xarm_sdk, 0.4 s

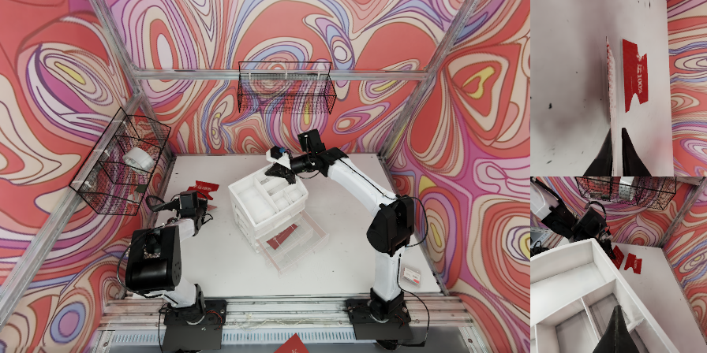R 390 58 269, 4 90 -44, 99 2 13, 0. L 387 347 55, 73 9 -68, 68 -24 69, 9. Camera -123 75 879, 63 -1 -77, -1 -100 0
right.set_servo_cartesian([389.8, 58.3, 268.7, 164.1, -62.6, 105.2])
right.set_gripper_position(0)
left.set_servo_cartesian([387.2, 347.0, 55.2, 134.5, -13.7, 84.2])
left.set_gripper_position(79)

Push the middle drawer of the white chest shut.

right.set_servo_cartesian([389.2, 52.8, 239.3, 173.7, -59.6, 95.7])
left.set_servo_cartesian([365.0, 349.7, 39.9, 132.8, -14.2, 83.5])
left.set_gripper_position(224)
